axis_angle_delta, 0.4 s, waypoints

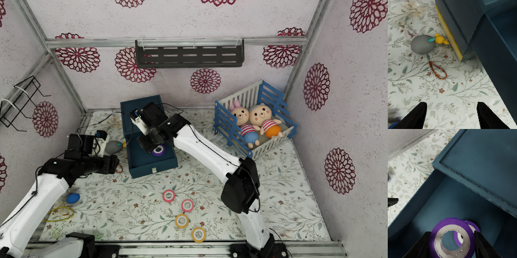R 347 101 243, 40 49 -78, 76 -65 -1, 52. L 293 256 185, 59 -12 -80, -18 -98 1, 64. Camera -139 -80 884, 64 0 -76, -1 -100 -1

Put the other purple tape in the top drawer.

right position: 0.5 0.9 2.2; rotation: 0.52 -0.66 -0.54 4.2; gripper: 4.1
left position: 0.2 0.3 0.8; rotation: 0.18 -0.87 0.46 2.5; gripper: 6.3
